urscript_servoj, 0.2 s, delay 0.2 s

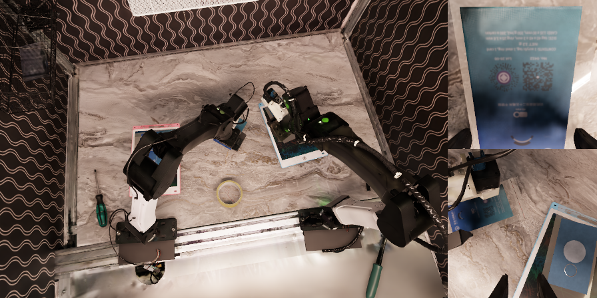R joints 27 79 56 -33 -5 -8, 309 -134 136, 45 32 -83, 58 -81 1, 26. L joints -43 118 82 -43 -1 -9, 310 20 16, 13 -9 -99, -56 -83 0, 92. Camera -25 36 918, 31 -1 -95, -7 -100 -2
servoj([0.4781, 1.3793, 0.9753, -0.5770, -0.0810, -0.1324]) # right
rq_move(182) # right
servoj([-0.7538, 2.0680, 1.4327, -0.7589, -0.0173, -0.1601]) # left
rq_move(2) # left

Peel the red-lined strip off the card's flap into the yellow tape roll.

servoj([0.4781, 1.3792, 0.9772, -0.5770, -0.0810, -0.1324]) # right
rq_move(184) # right
servoj([-0.7530, 2.0657, 1.4097, -0.7381, -0.0211, -0.1602]) # left
rq_move(0) # left
